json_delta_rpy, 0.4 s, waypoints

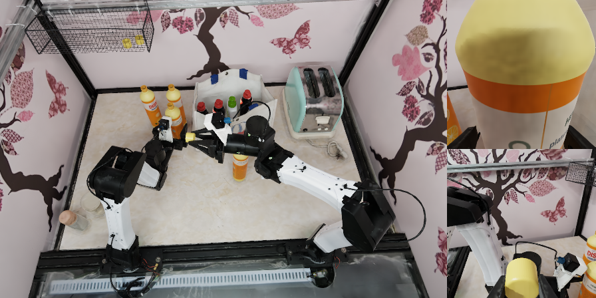R 266 67 328, 20 98 -1, 98 -20 -2, 27. L 468 165 112, 96 -28 -5, -28 -96 0, 75. Camera -136 -8 962, 50 -1 -87, -4 -100 -2

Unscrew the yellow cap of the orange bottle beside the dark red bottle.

{"right": {"position": {"x": 0.0, "y": 0.0, "z": 0.1}, "grip": 0.00}, "left": {"position": {"x": -11.6, "y": 2.6, "z": -1.1}, "rotation": {"roll": 0.9, "pitch": 2.2, "yaw": -0.4}, "grip": 0.85}}
